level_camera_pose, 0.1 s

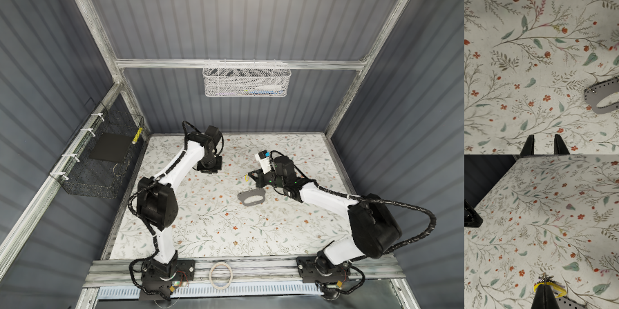R 91 720 469, -72 47 50, 68 40 61, 1. L -77 715 477, 13 98 14, 99 -12 -5, 18. Camera 876, 1 78 63, 100 -1 0
R523680367428547550568540561001 L481679369513598514599488495018

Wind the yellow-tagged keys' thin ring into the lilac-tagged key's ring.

R533680365436556553573526563000 L488683370511599513599488504023
